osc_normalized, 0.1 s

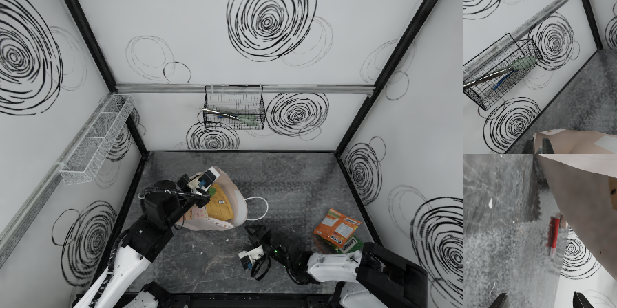R 232 -11 94, 63 66 -41, 33 25 91, 50. L 300 126 385, 82 -56 -11, -53 -69 -49, 7. Camera -75 64 892, 67 0 -74, 0 -100 1

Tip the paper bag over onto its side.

[-0.006, -0.047, -0.005, 0.009, -0.028, -0.072, -0.07, 0.008, 0.061, 0.028, -0.082, 0.029, -0.004, 0.92]
